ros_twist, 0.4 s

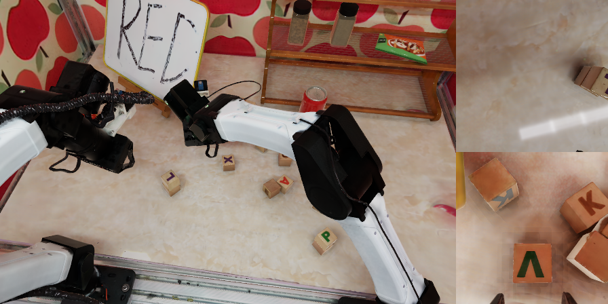R 383 112 52, 58 12 -80, 24 -97 2, 40. L 219 264 146, 32 -8 -94, -26 -97 0, 45. Camera -118 -8 695, 57 7 -82, 12 -99 0

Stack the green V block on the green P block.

right_twist: {linear: {x: 0.000, y: -0.001, z: -0.001}, angular: {x: 0.00, y: 0.00, z: 0.00}}
right_gripper: {position: 0.039}
left_twist: {linear: {x: 0.000, y: 0.000, z: 0.000}, angular: {x: 0.00, y: 0.00, z: 0.00}}
left_gripper: {position: 0.046}
